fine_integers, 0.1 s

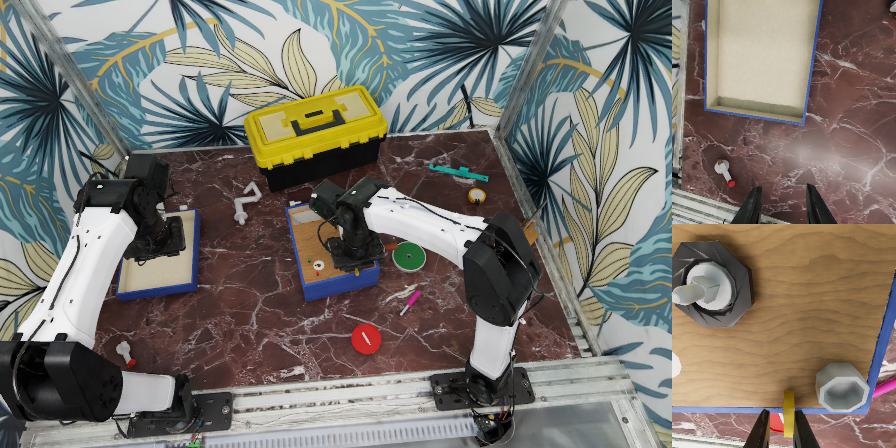R 248 -65 111, 0 3 -100, 14 -99 -3, 18. L 271 315 204, 21 19 -96, 21 -97 -15, 31. Camera -139 -7 882, 55 -3 -84, -8 -100 -1
24825,-6523,11135,-31074,-2221,-81,1792,27086,31501,20421,-29373,-2835,-3465,3125

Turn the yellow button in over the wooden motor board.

26432,-9169,15859,-31094,-2274,-1157,1717,24771,35634,14081,-26836,-5354,-1258,3004
